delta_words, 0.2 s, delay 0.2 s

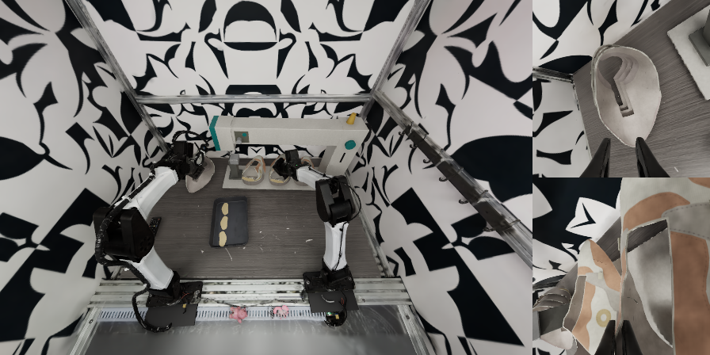R 55 696 627, -47 64 61, 63 73 -28, 5. L -348 603 542, -19 73 66, 81 50 -32, 22. Camera 802, 0 78 62, 100 -1 0

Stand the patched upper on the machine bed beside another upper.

R left 1 up 1 away 1 tipaway 0 open 12 L left 28 down 4 away 17 tipnear 7 ccw 7 tipright 4 close 1
